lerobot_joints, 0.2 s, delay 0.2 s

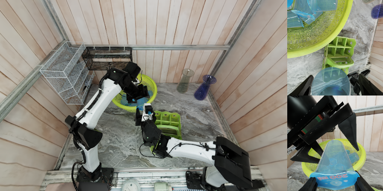R joints 68 97 54 44 54 6, 297 52 268, 97 23 1, 23 -96 -14, 56. L joints -28 111 127 -82 18 -41, 353 58 277, 18 -45 -87, 11 -87 48, 75. Camera -51 28 799, 63 4 -77, 6 -100 0
{"right_j1.pos": 67.6, "right_j2.pos": 96.8, "right_j3.pos": 54.3, "right_j4.pos": 44.4, "right_j5.pos": 54.1, "right_j6.pos": 6.1, "right_grip.pos": 60, "left_j1.pos": -27.8, "left_j2.pos": 110.8, "left_j3.pos": 126.6, "left_j4.pos": -82.2, "left_j5.pos": 18.3, "left_j6.pos": -40.9, "left_grip.pos": 80}

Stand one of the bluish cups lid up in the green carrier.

{"right_j1.pos": 67.6, "right_j2.pos": 96.8, "right_j3.pos": 54.1, "right_j4.pos": 44.4, "right_j5.pos": 54.1, "right_j6.pos": 6.1, "right_grip.pos": 16, "left_j1.pos": -27.0, "left_j2.pos": 112.4, "left_j3.pos": 130.5, "left_j4.pos": -84.9, "left_j5.pos": 18.6, "left_j6.pos": -39.7, "left_grip.pos": 81}
